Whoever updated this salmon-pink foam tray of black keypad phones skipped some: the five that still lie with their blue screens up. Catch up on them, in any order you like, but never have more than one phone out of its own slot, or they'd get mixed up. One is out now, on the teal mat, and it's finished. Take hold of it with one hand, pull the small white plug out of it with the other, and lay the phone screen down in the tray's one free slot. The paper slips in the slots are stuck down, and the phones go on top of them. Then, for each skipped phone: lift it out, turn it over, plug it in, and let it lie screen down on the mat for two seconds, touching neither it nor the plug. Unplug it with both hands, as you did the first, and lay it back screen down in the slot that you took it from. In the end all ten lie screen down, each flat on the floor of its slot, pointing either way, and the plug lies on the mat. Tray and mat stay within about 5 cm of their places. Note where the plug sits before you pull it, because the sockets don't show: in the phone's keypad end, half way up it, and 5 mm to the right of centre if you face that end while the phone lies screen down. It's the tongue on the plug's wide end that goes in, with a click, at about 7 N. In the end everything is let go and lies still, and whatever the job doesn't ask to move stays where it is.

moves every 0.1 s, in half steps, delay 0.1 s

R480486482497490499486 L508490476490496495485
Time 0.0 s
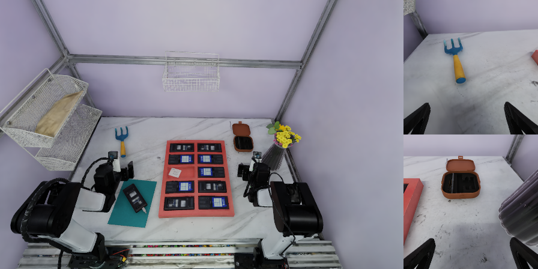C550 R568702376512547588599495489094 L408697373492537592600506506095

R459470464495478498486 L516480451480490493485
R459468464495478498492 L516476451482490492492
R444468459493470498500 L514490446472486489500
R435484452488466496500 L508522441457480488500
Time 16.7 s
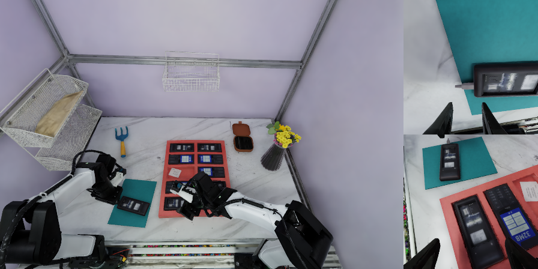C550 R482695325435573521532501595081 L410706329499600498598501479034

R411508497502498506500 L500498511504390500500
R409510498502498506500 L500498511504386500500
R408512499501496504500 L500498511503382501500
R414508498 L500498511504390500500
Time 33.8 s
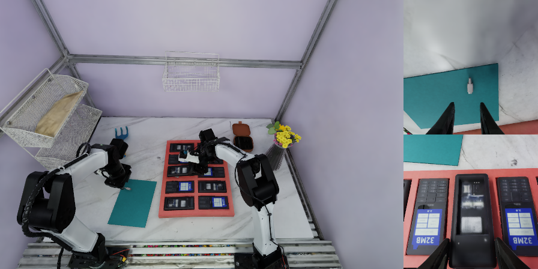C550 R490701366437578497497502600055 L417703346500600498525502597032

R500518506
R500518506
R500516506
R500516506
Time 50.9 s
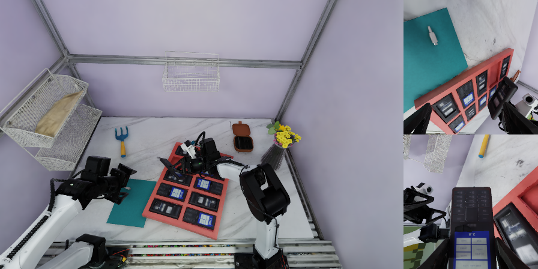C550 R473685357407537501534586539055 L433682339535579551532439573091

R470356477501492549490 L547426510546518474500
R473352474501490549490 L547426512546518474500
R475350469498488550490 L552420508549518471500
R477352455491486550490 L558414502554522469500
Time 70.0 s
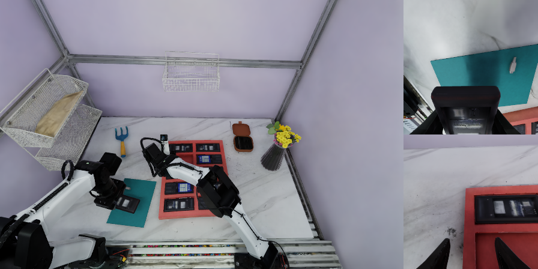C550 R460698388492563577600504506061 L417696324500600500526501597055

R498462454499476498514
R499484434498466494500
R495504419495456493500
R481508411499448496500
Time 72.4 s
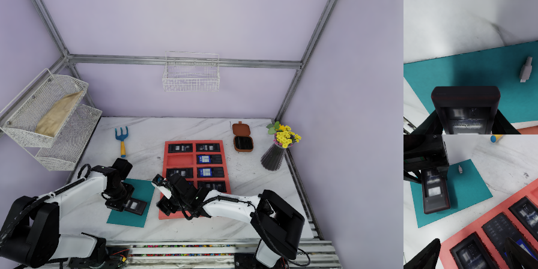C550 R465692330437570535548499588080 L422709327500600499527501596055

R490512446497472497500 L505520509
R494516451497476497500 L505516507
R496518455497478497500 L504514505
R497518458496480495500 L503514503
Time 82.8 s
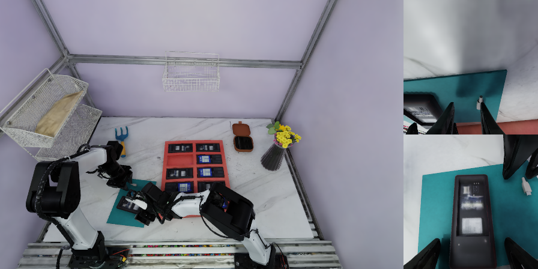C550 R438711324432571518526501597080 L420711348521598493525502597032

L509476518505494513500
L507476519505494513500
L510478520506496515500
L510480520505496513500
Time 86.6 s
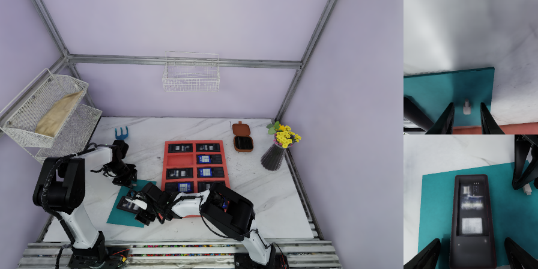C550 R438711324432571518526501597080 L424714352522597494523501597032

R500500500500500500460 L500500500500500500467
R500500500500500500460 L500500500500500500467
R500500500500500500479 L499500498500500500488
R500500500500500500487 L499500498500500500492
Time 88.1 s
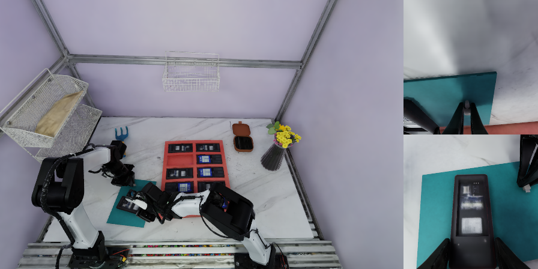C550 R438711324432571518526501597055 L422714351524597494523501597009

L452486465501504504492
L453488466501506504492
L454486468501508504492
L454486468501508504492
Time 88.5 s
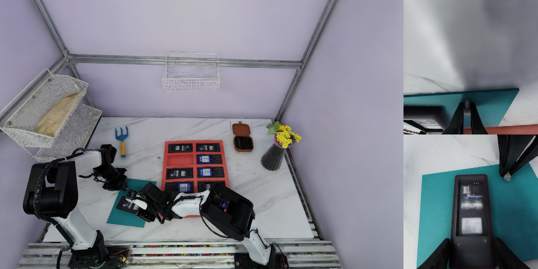C550 R438711324432571518526501597055 L415714346525597493522502598009

L455488466501508504492
L466490460502506506492
L474490459502506506492
L485488471502506506492
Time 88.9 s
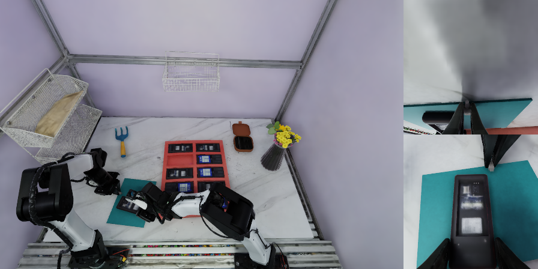C550 R438711324432571518526501597055 L409714340525596492522502597009

L487488477504506505492
L490492478504504505492
L490492474
L491492482504502505492
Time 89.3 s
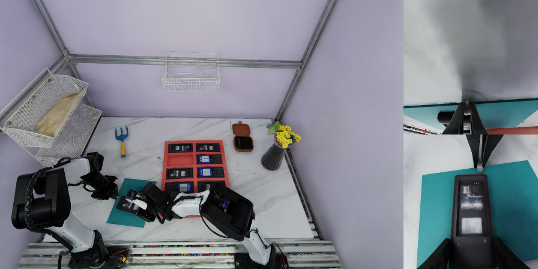C550 R438711324432571518526501597055 L408714335525596492524502597009

L491490488504502505492
L491492488504502505492
L491492486504502505492
L491492486504502505492
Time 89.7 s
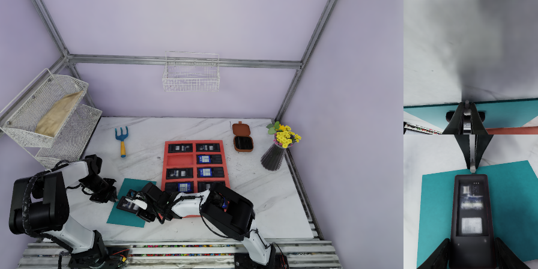C550 R438711324432571518526501597055 L407714332526596492524502597009

L491492493504502505492
L491492499504502505492
L492492501502500506492
L492492501502500506492
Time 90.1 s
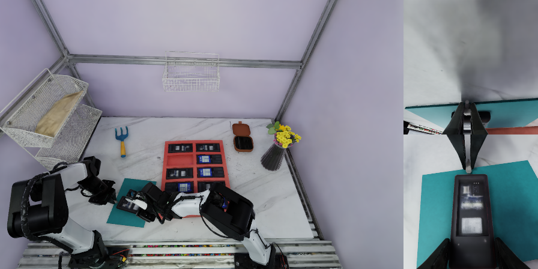C550 R438711324432571518526501597055 L407714331526596492525501597009

L493492503502500506492
L493492503502500506492
L494492502
L496494501
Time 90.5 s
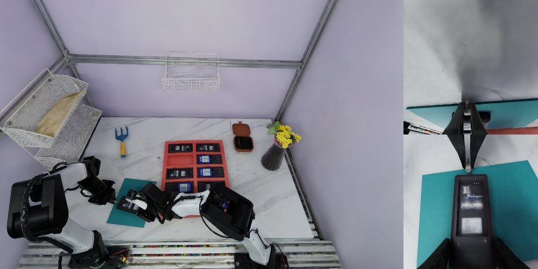C550 R438711324432571518526501597055 L407714331524597492525501597009

L498496501
hold
hold
hold
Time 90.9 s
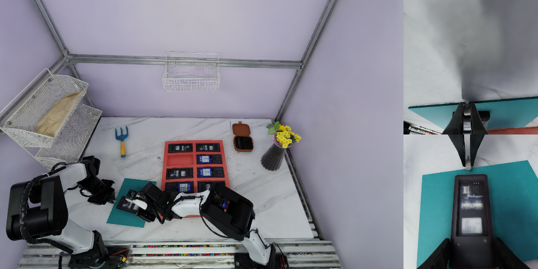C550 R438711324432571518526501597055 L406713331523597493525501597009

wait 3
L505498502
L508498503
L510498503
L512498504
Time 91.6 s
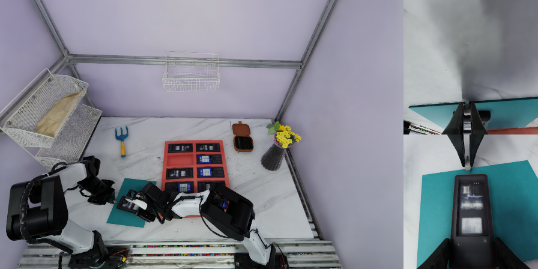C550 R438711324432571518526501597055 L406713331523597493524502597009

L510498503
L507498502
L505498502
L505500502
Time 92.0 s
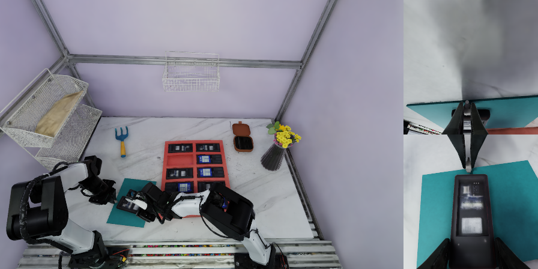C550 R438711324432571518526501597055 L407713331523597492524502597009

L504500500
hold
hold
hold
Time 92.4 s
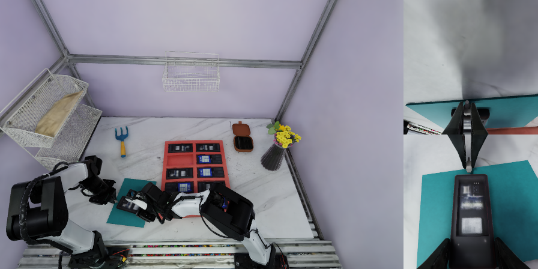C550 R438711324432571518526501597055 L407713331523597493524502597009

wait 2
L498502501
L496502500
L493502498
L490502497
L491502499
L493502498
L493502498
L493502498
L493502498
L495502498
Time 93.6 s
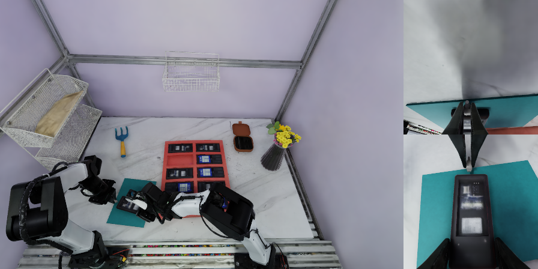C550 R438711324432571518526501597055 L407713331523597493524501597009

hold
hold
hold
L504502499
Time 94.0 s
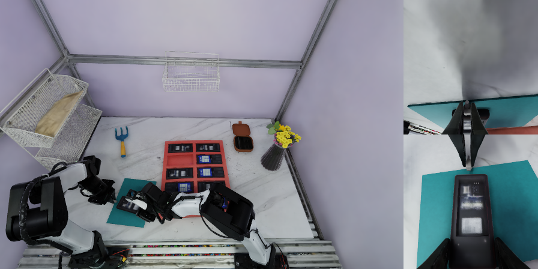C550 R438711324432571518526501597055 L407713331523597493525501597009

L507502497
L509502496
L511502496
L509502496
L508500499
L506500500
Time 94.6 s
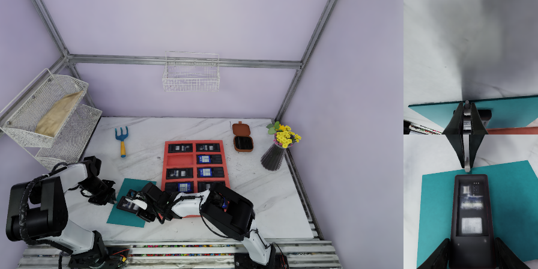C550 R438711324432571518526501597055 L407713330523597493525501597009

L506498500
L506498500
L504498500
hold
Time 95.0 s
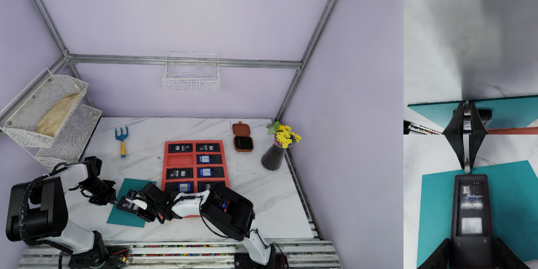C550 R438711324432571518526501597055 L407713330523597493525502597009

hold
hold
hold
L516500492498502494492
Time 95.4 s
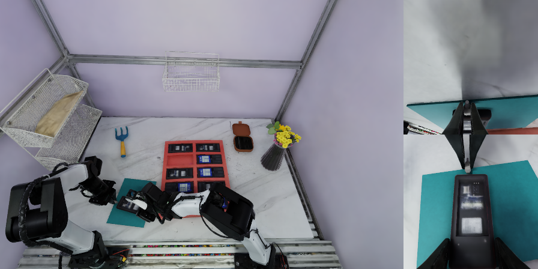C550 R438711324432571518526501597055 L407713330522597493524501597009

L530500482494502489492
L528498483494502489492
L522496485494500489492
R498498501 L532496477492500484492
R496498500 L543494471488500479492
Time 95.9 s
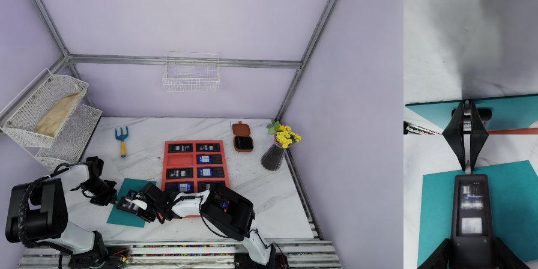C550 R438711324432571517526501597055 L408714330522597493525501597009

R496498500501498502490 L549494466485500478492
R493498498 L550492464485500476492
R493498498 L552492461484498474492
R492498501 L555492458482498470492
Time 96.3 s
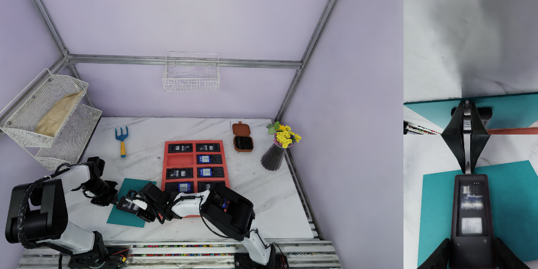C550 R438711324432571517525501597055 L409714330522597493525501597009

R491498499 L560492454480498469492
R489496500 L565490452478500465492
R489496500501498504490 L568490449478500464492
R489496500 L568490449478500464492
R489496500 L568490449478500464492
R489496500 L568490449478500464492
R489496500 L568490449478500464492
R489496500 L568490449478500464492
R489496500 L568490449476500464492
R489496500 L568490449476500464492
R489496500 L568490449476500464492
R489496500 L568490449478500464492
R489496500 L568490449476500464492
R492496501 L546490463483500472492
R496494500501500502490 L523490476489500483492
R497492499 L505490490494500489492
R500492500500500500490 L489492500499500496492
R502492499 L482490504499500498492
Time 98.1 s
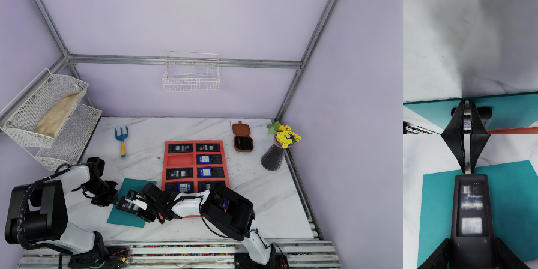C550 R438711324432571517525501597055 L409714330522597493525501597009

R504486499500500500535 L484492504500500500540
R507482497499500498535 L488492507500500500540
R507482497499500498524 L484492508500502500535
R506480498 L478494510501502502508
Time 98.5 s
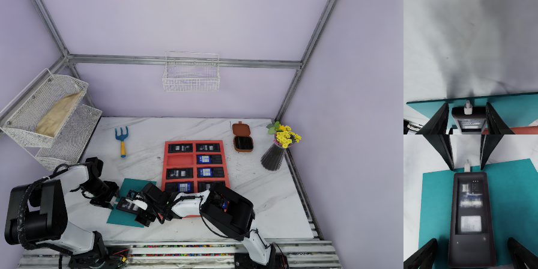C550 R439712324433572517525501597088 L409713329523597493524501597049

R502476499 L477494513505502513500
R500474500 L482496509507502523500
R498474501 L482496509510502537500
R498474501 L484498508512500544500
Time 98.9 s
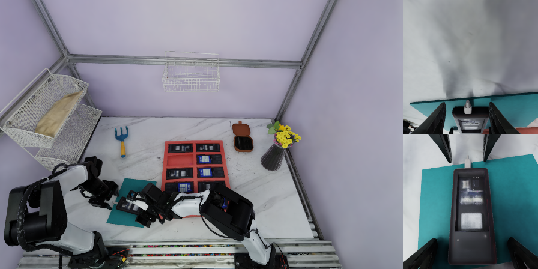C550 R439712323434573516525501597088 L408712330519598494525501597054

R498474501 L479502508513496551500
R498476501 L474502510513494553500
R498486501 L471502513513492553500
L471500513515490552500
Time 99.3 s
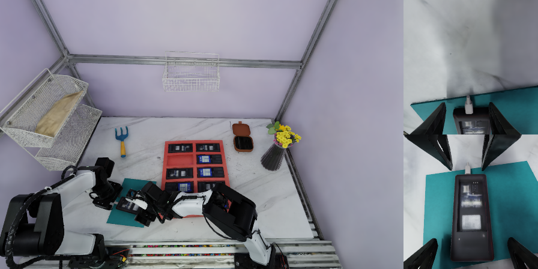C550 R439709324433572517525501597088 L408712329498600499528501596054

R502506499 L477500513514490542500
R502506499 L485500510513490534500
R502506499 L485498512508492522500
R500510500 L491500510508492516477
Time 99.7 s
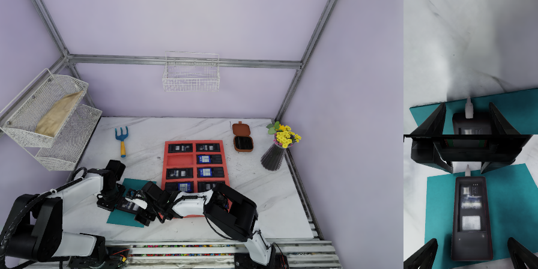C550 R439708324432572517525501597088 L408713329480598503527502596054

R498512501 L494502507504494511477
R498514501 L496502506504496509488
R496516501500500500493 L493502505503496507500
R494520502500500500492 L489502506503498507500
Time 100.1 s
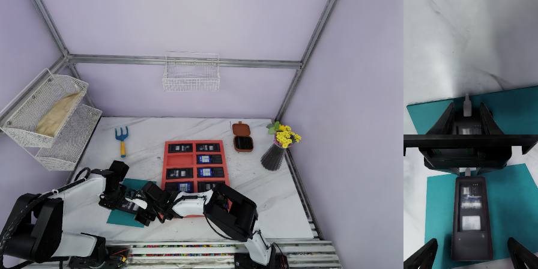C550 R439708324432572517525501597087 L409713329478597505525501597032

R494520502500500500495 L489502506501498508500
R494520502 L489502506501500508500
R494522502 L489502506500500506500
R496522501 L489502506
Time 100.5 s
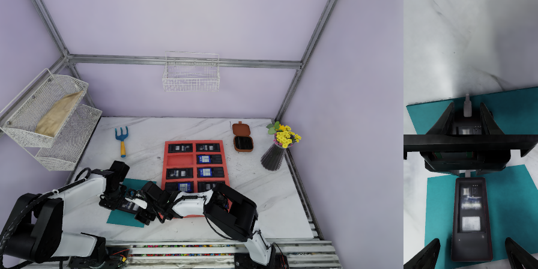C550 R439708324432571517525501597081 L409713330476597505525501597032

R496520501 L493502505
R498514501 L495502504
R498504501
hold
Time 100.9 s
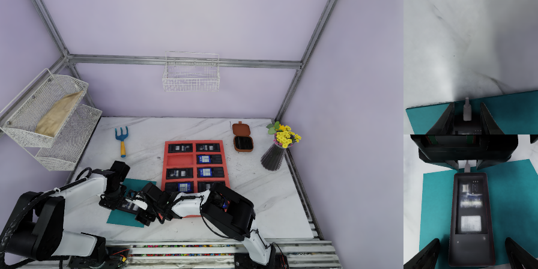C550 R439711324433572517525501597081 L408713330474597505525501597032

hold
hold
hold
hold
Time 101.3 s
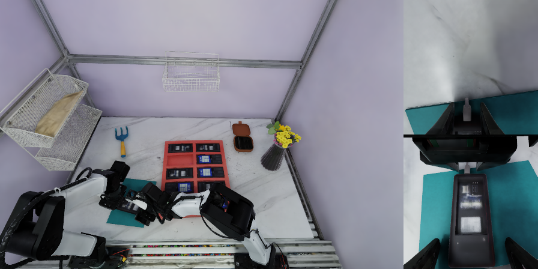C550 R438711324432571517525501597081 L408713330474597505525501597032

hold
hold
hold
hold
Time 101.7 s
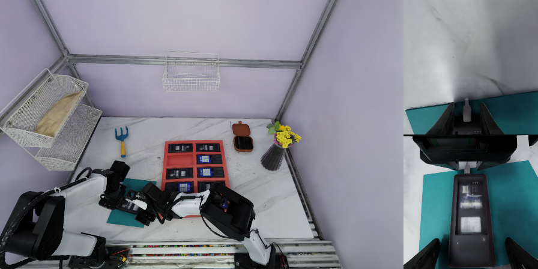C550 R438711324432571517525501597081 L408713330474597505525501597032

hold
hold
hold
R500500500500500500460 L502500499500500500468
R500500500500500500460 L502500499500500500468
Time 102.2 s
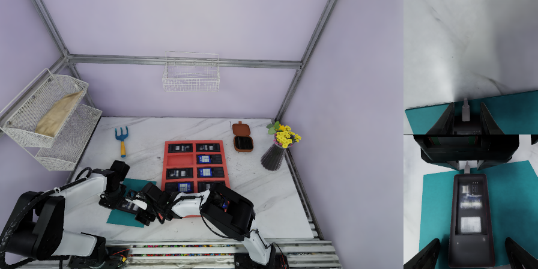C550 R438711324432571517525501597072 L408713330474597505525501597022

R500500500500500500478 L502500499500500500488
R500500500500500500487 L502500499502500499492
R500500500500500500487 L502500499500500500492
R500500500500500500487 L502500499500500500492
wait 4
L491500499501498504492
L481500501501496508492
R511512496497500493490 L462498501502496516492
R521524494495502487490 L443496502504494526492
R533536492493502481490 L427494504505494535492
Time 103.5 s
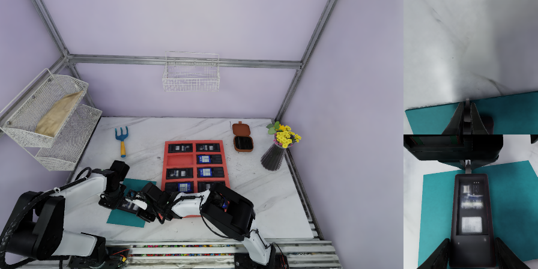C550 R438711324432571517525501597055 L407713330474596505524501597009

R544548488491502476490 L412490503504494544492
R544546488492502478490 L437494498501496532492
R543546488492502478490 L461500493497500520492
R533530490494502483490 L483498494495504504492
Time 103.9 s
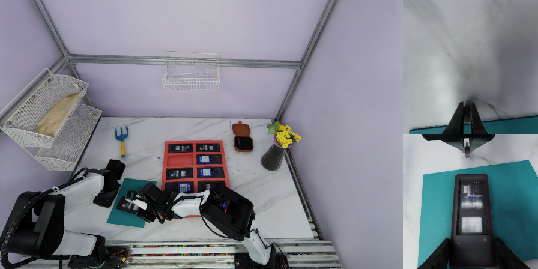C550 R438711324432572517525501597055 L398711332460591507520501598009

R524518491495502487490 L492496495495506491492
R521510492496500489490 L499492496494506485492
R521510492496500489490 L504490499497506486492
R517504494496500491490 L509486501499508485492
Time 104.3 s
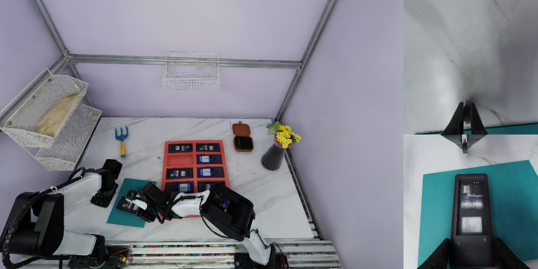C550 R438711324433572517525501597055 L396711332462592505520503598009

R513498495497500493490 L509488501499506485492
R509494496498500494490 L509488501499506485492
R507488497499500496490 L509488501499506485492
R504484499499500498490 L511488500499506485492
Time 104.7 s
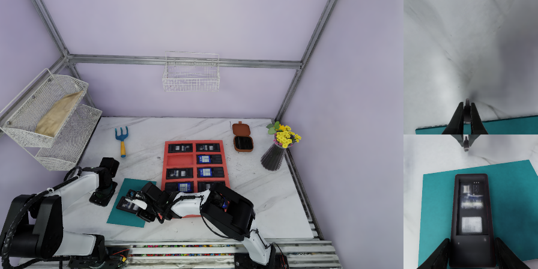C550 R438711324433572517525501597055 L397710332467594506522502598009

R500480500500500500490 L509486501499506485492
R500478500 L509488501500504487492
R500478500 L506490500500504489492
R500478500 L506492498500504494492
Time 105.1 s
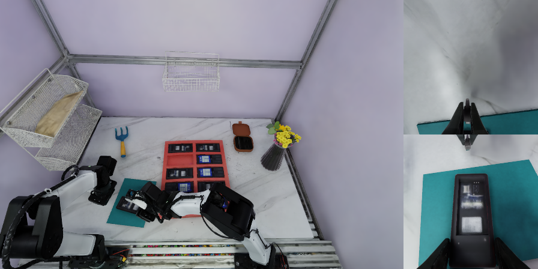C550 R438711324433573517525501597055 L398709333472596505523502597009

R500478500 L506492498500504496492
R500478500 L504492500
R500478500 L504492500
R500480500 L503494501
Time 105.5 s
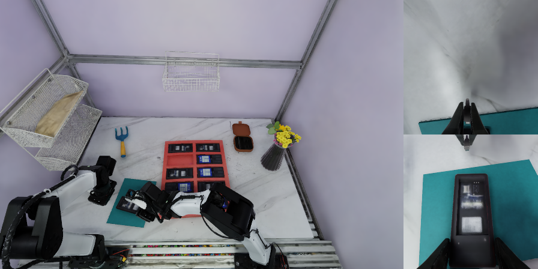C550 R438711324434573517525501597055 L398709332473596505524502597009

R500480500 L503496501
R498482501
R494484502502500506490
R494488502502500506490
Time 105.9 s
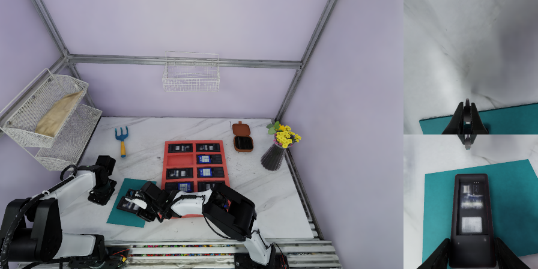C550 R439709324434573516525501597055 L399708333474596506525501597009

R494494502
R494496502
R496498501
hold
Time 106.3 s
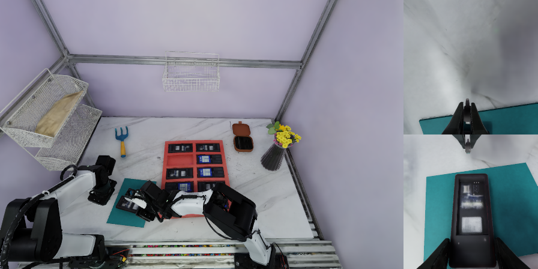C550 R439708324433573517525501597055 L399708333474597506525501597009

hold
hold
R503506497
R504506499
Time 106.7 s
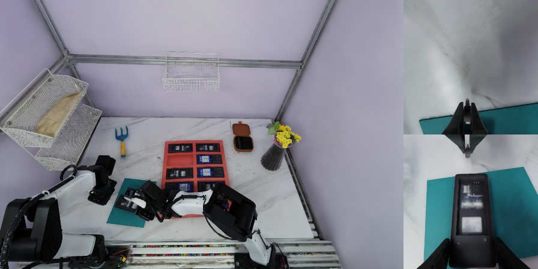C550 R438708324432571517525501597055 L399708333474597506525501597009

R503506497
R503506497
R505506496
R503506497
R501504497
hold
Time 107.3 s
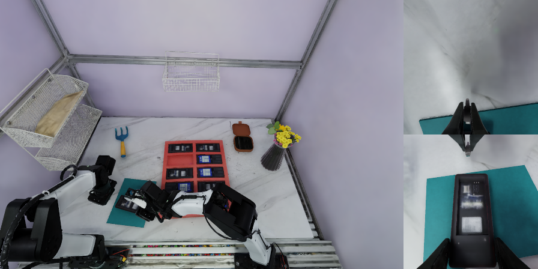C550 R438708324432572517525501597055 L399708333474597506525501597009

hold
R500490500 L510502509
R500478500 L522504518
R500464500 L533508526
R498448501 L541510529
R498440505 L542512531
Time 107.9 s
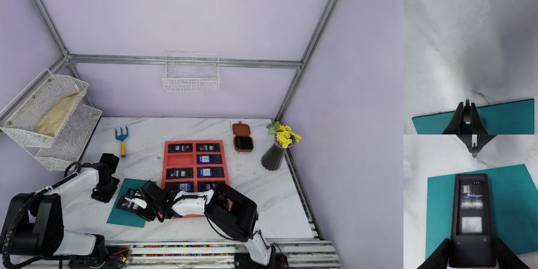C550 R439707324433572517525501597055 L402708336475597506526501596009

R497436510 L541510534
R514448527502496499490 L542512533500498500492
R531460544499494498490 L543512535
R545470562499490498490 L538512528
